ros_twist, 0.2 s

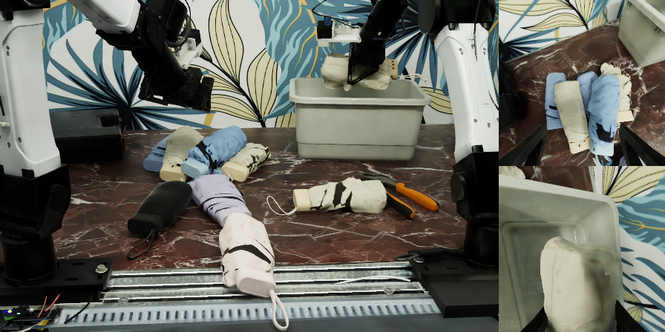R 555 -239 182, 50 26 -83, 87 -21 46, 54. L 403 117 152, 70 -26 -66, -41 -91 -8, 85. Camera -663 61 416, 94 -6 -35, -6 -100 0

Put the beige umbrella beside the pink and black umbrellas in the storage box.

right_twist: {linear: {x: 0.059, y: -0.021, z: -0.138}, angular: {x: 0.03, y: 0.08, z: 0.19}}
right_gripper: {position: 0.013}
left_twist: {linear: {x: 0.003, y: -0.049, z: -0.018}, angular: {x: 0.05, y: 0.07, z: -0.09}}
left_gripper: {position: 0.084}
